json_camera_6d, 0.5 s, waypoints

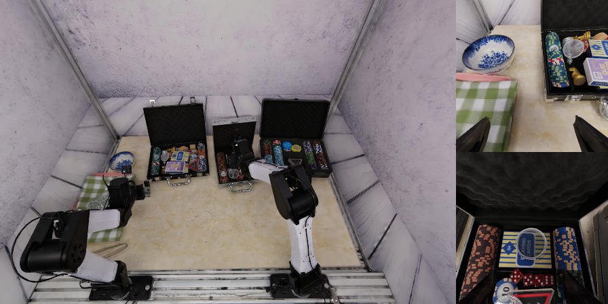R 50 27 1032, -13 -13 98, 99 -13 11, 68. L -400 136 934, -15 -33 93, 99 -7 13, 89. Camera 884, 0 -65 -76
{"right": {"position": [0.050, 0.027, 1.032], "rotation": [-0.114, -0.983, -0.146, 0.986, -0.131, 0.108], "gripper": 0.068}, "left": {"position": [-0.400, 0.136, 0.934], "rotation": [-0.023, -0.940, -0.341, 0.988, -0.072, 0.133], "gripper": 0.089}}

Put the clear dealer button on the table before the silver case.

{"right": {"position": [0.043, 0.015, 1.104], "rotation": [-0.111, -0.988, -0.108, 0.987, -0.122, 0.102], "gripper": 0.068}, "left": {"position": [-0.400, 0.136, 0.934], "rotation": [-0.023, -0.940, -0.341, 0.988, -0.073, 0.133], "gripper": 0.089}}
